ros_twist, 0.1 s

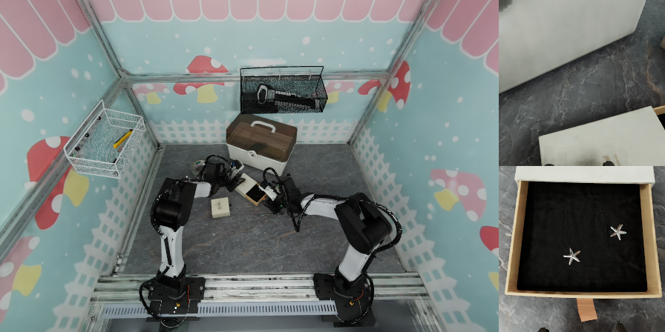R 345 -51 31, 42 50 -76, 76 -65 -1, 34. L 465 74 50, 47 -74 -48, -84 -54 -1, 26. Camera -124 46 887, 62 -1 -78, -1 -100 1

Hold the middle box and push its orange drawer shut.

right_twist: {linear: {x: 0.023, y: 0.024, z: -0.004}, angular: {x: 0.05, y: -0.04, z: -0.02}}
right_gripper: {position: 0.034}
left_twist: {linear: {x: 0.000, y: 0.000, z: 0.000}, angular: {x: 0.00, y: 0.00, z: 0.00}}
left_gripper: {position: 0.027}
